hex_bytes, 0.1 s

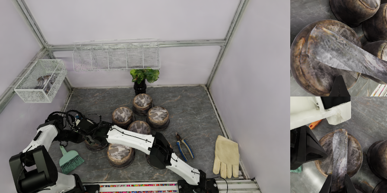R -295 741 378, -41 78 47, 71 -5 71, 22. L -351 796 383, 57 77 28, 80 -46 -38, 0. Camera 893, -2 76 65, 100 2 0

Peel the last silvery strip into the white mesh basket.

80B8007F97FD808801D57800800800800800800FFF
